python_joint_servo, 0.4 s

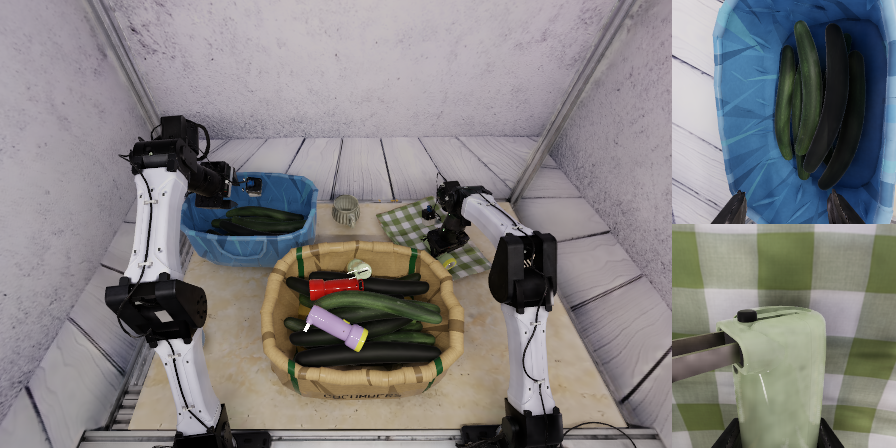R joints 4 138 121 -70 -3 -17, 483 -268 38, 6 2 -100, 36 -93 0, 36. L joints 5 122 144 -81 17 101, 487 301 292, 52 -26 -81, -83 9 -56, 43. Camera -70 61 803, 66 -1 -75, -3 -100 -1
right.servo_j([0.076, 2.415, 2.105, -1.218, -0.048, -0.305])
right.gripper.move(0.036)
left.servo_j([0.093, 2.138, 2.514, -1.413, 0.298, 1.754])
left.gripper.move(0.043)

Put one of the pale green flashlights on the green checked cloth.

right.servo_j([0.075, 2.414, 2.105, -1.217, -0.048, -0.307])
right.gripper.move(0.047)
